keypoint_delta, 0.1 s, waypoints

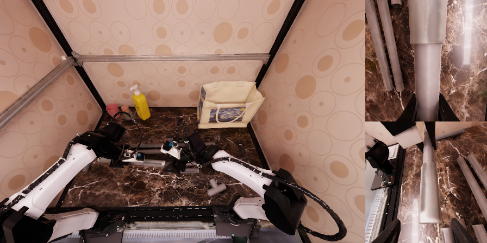R -72 619 255, -85 53 -6, 7 23 97, 65. L -254 632 271, 22 97 12, -8 14 -99, 26. Camera 795, 0 77 64, 100 -1 0

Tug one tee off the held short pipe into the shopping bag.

R470518504499503500503504508 L500501499504496528500503476
